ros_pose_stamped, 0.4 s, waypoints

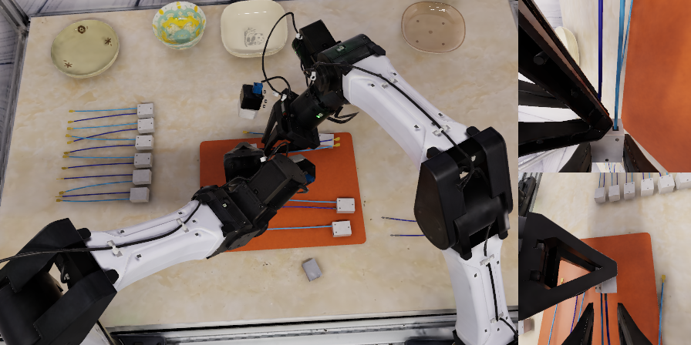R 357 25 105, -26 64 -72, 96 10 -26, 24. L 342 70 93, 82 9 -57, -56 -5 -82, 24. Camera 6 12 853, 37 4 -93, 1 -100 -4
right_pose: {position: {x: 0.3572, y: 0.0254, z: 0.1052}, orientation: {x: -0.656, y: -0.656, z: -0.148, w: 0.343}}
right_gripper: {position: 0.0240}
left_pose: {position: {x: 0.3419, y: 0.0696, z: 0.0931}, orientation: {x: -0.657, y: 0.592, z: -0.309, w: 0.349}}
left_gripper: {position: 0.0244}

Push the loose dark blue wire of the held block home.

right_pose: {position: {x: 0.3565, y: 0.0231, z: 0.1022}, orientation: {x: -0.656, y: -0.656, z: -0.148, w: 0.342}}
right_gripper: {position: 0.0235}
left_pose: {position: {x: 0.3418, y: 0.0697, z: 0.0929}, orientation: {x: -0.658, y: 0.593, z: -0.308, w: 0.348}}
left_gripper: {position: 0.0000}
